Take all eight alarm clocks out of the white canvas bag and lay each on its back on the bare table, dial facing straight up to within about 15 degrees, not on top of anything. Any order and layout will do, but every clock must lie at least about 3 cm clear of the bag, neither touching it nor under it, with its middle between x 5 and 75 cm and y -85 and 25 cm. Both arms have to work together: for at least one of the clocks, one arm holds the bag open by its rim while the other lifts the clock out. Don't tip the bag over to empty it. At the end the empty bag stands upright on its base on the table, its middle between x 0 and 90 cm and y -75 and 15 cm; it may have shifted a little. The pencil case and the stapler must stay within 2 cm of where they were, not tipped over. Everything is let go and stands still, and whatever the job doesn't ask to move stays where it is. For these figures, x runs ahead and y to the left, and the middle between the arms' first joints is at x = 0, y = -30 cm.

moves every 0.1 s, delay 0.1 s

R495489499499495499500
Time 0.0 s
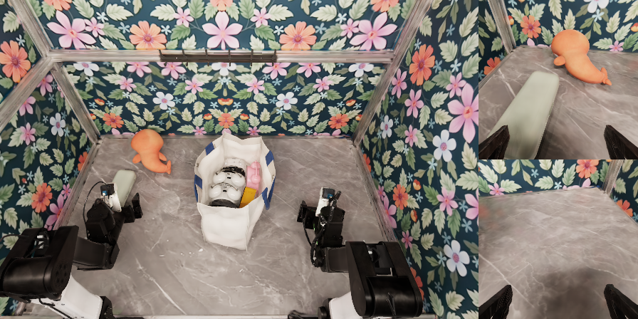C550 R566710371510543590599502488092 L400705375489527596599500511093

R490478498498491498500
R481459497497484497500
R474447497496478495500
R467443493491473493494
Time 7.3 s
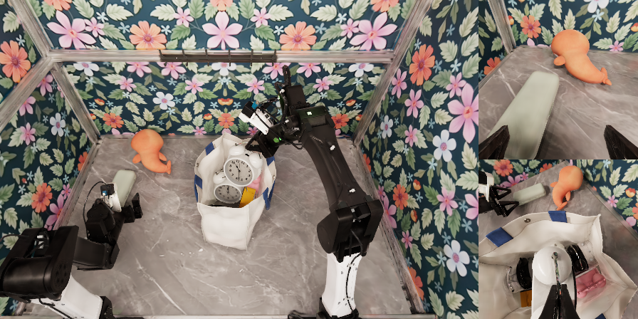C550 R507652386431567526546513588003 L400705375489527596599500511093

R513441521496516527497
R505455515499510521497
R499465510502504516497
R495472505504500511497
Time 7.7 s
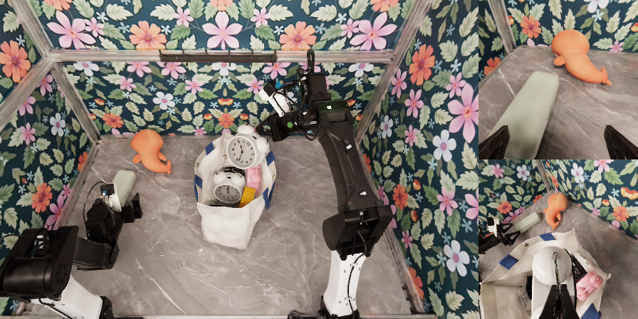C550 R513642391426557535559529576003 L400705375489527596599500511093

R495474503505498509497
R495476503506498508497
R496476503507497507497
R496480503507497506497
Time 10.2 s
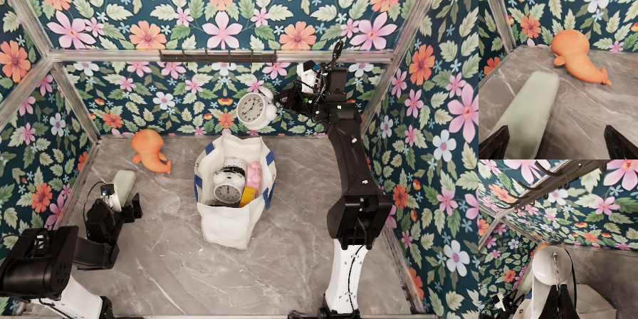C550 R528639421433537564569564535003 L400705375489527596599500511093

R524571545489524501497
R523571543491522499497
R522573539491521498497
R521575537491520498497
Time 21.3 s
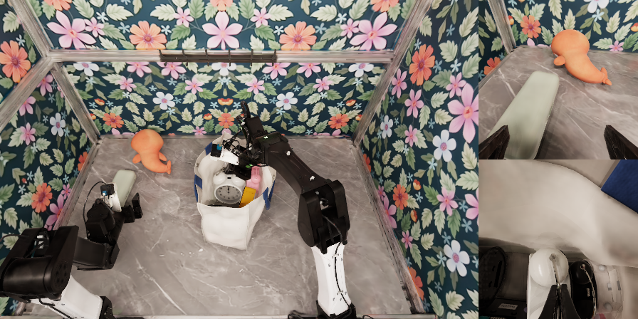C550 R489691389441579517510486599003 L400705375489527596599500511093

R506460501499504504497
R511448499499508507497
R515439497498510511497
R520430496498514514497
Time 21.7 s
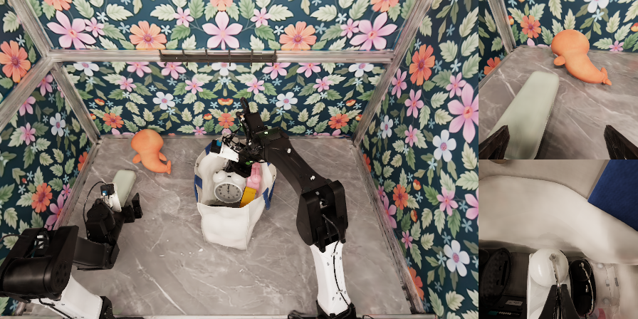C550 R490688389441579515513490599003 L400705375489527596599500511093

R525416494498516517497
R530405493500519520497
R532401492500520522497
R531403492500521525497
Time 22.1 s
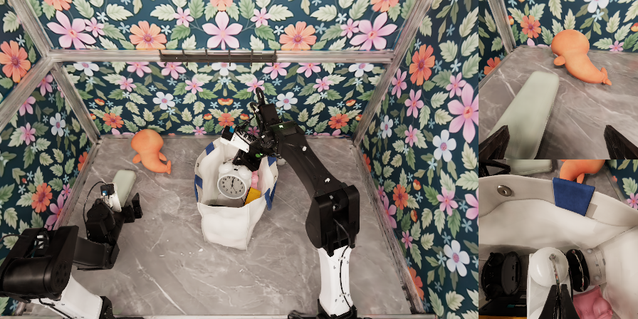C550 R498674389436574521530499595003 L400705375489527596599500511093

R528410490499520527497
R529417492499521530497
R530418497501523532497
R529421502504522532497
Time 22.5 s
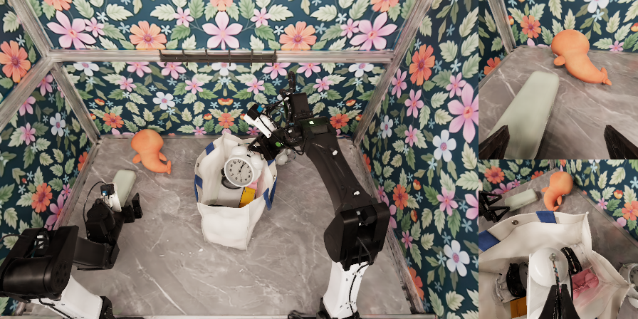C550 R509657388430564534552513584003 L400705375489527596599500511093

R527422504507521530497
R514432503510512523497
R504443500511505516497
R497452498512500511497
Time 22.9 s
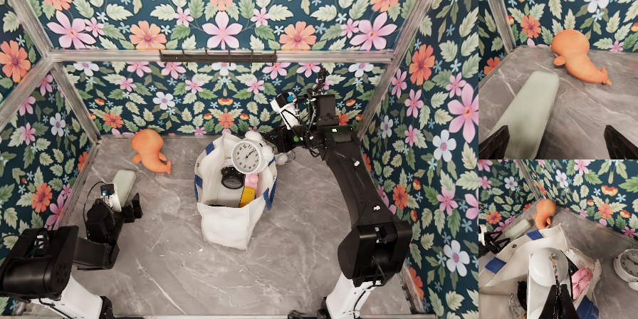C550 R519647391429550549567529568003 L400705375489527596599500511093

R495458495512498508497
R496460494512498507497
R496460494512498506497
R497462494512498505497
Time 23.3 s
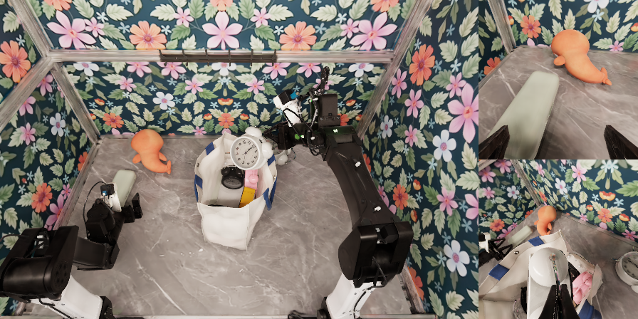C550 R519644391427547550566531568003 L400705375489527596599500511093

R498470495510498503497
R499482499507499501497
R500494503
R501500504
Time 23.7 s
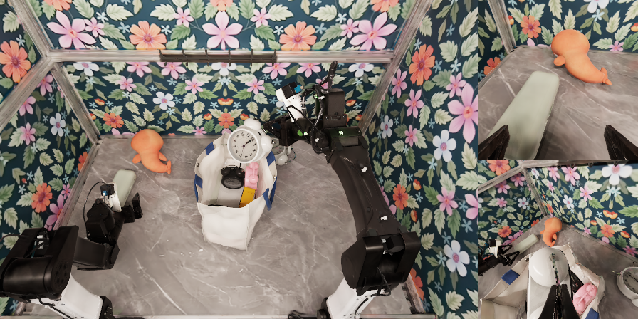C550 R518636389424539552563527572003 L400705375489527596599500511093

R502501504
R502501504
R501502504
R501504503
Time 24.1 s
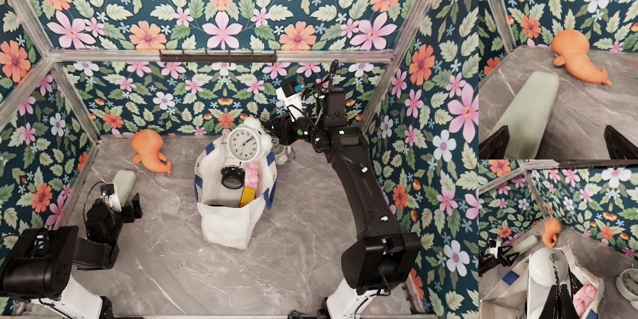C550 R518635389424538552563526573003 L400705375489527596599500511093

R501506503
R502507504
R501506503
R501506503
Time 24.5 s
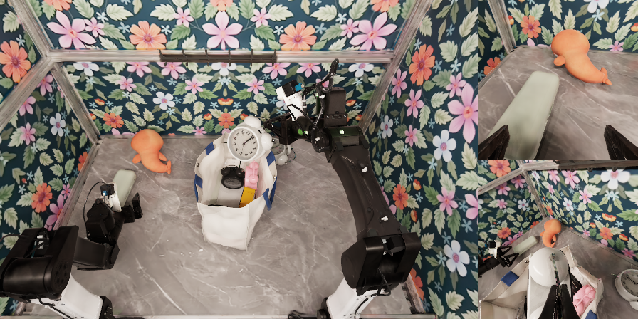C550 R518635389424539553564526572003 L400705375489527596599500511093

R501504501
R500502500
hold
hold
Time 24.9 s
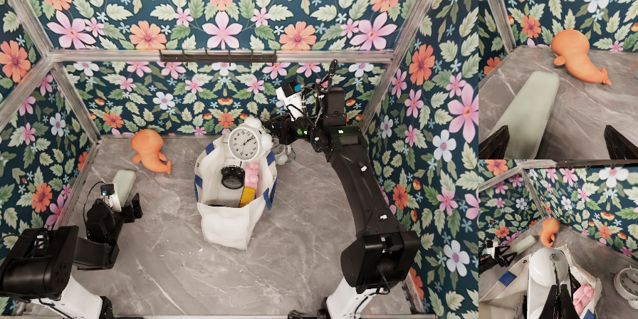C550 R518636390425540553564526572003 L400705375489527596599500511093

R510495503499505506497
R520489506498511511497
R537483514499520519497
R553475518500528526497
R561472522503533530497
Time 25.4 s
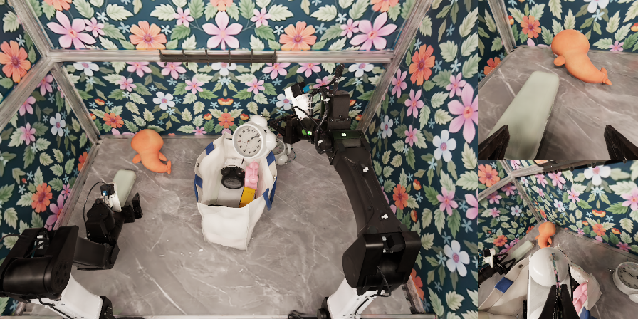C550 R525638393428537559570536562003 L400705375489527596599500511093

R564469525505536531497
R564483527506538531497
R565497529505540530497
R563516528504541528497
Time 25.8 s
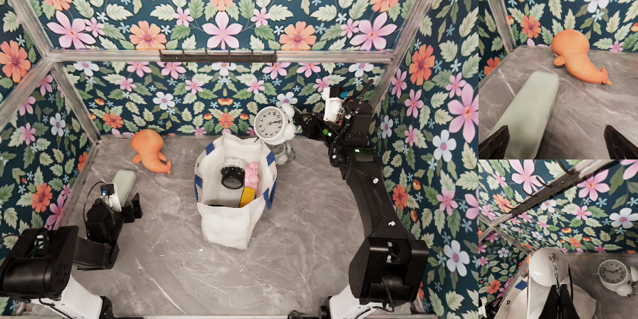C550 R544639402447523581575557533003 L400705375489527596599500511093

R562526527504541526497
R559535526504540524497
R559544527503539522497
R557552525501538521497
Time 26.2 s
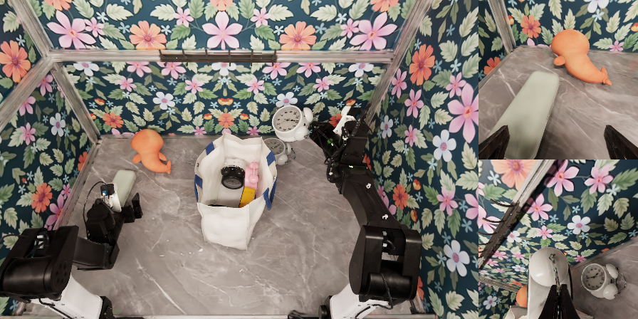C550 R559654409475521595567574502003 L400705375489527596599500511093

R556554522501538519497
R553554519502537518497
R551553517503537518497
R547555514503536517497
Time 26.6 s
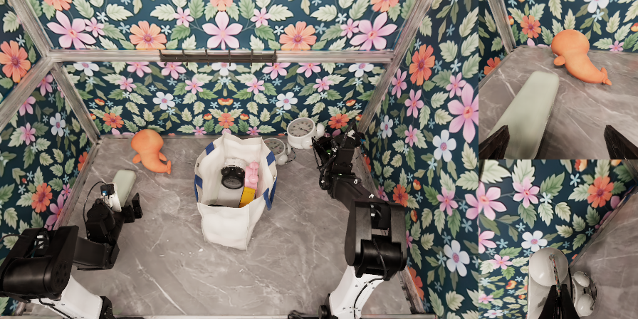C550 R573679417503530595550582473003 L400705375489527596599500511093

R544557512502536517497
R538551510503534515497
R533542511504531514497
R523523509508523509497
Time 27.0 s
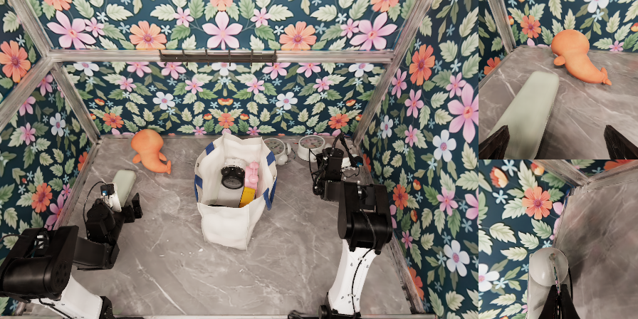C550 R584707420526544586526583450003 L400705375489527596599500511093

R514511508511515505497
R509510503509510501497
R506513501507507500497
R505515498505506499497
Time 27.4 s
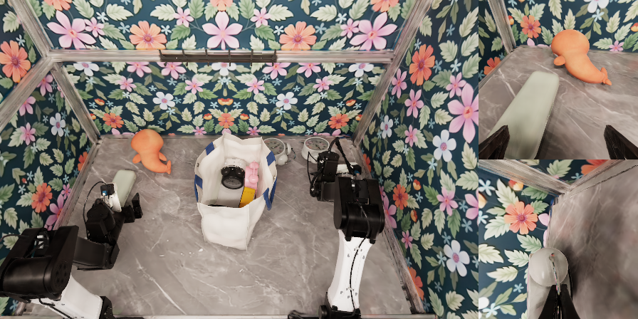C550 R587713423534541585514587452003 L400705375489527596599500511093

R504518495502505498497
R504520492501505498497
R504523490499504498497
R504522487498504498508
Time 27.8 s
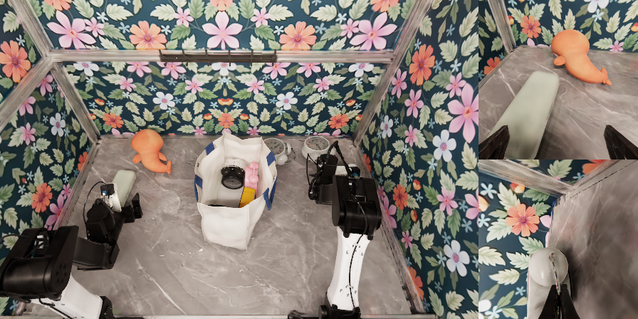C550 R588715424535536586514589457003 L400705375489527596599500511093

R505521485497504497500
R505520483496504498514
R505520483495504498506
R505519484495504498521
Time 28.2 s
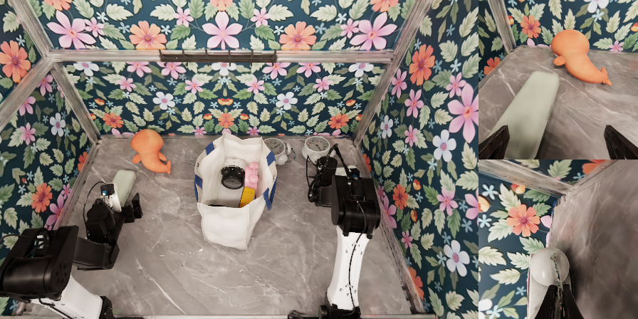C550 R588716424535534587514590459011 L400705375489527596599500511093

R505516485495504498516
R506515486496504498511
R506515487496504498500
R506514487496504498500
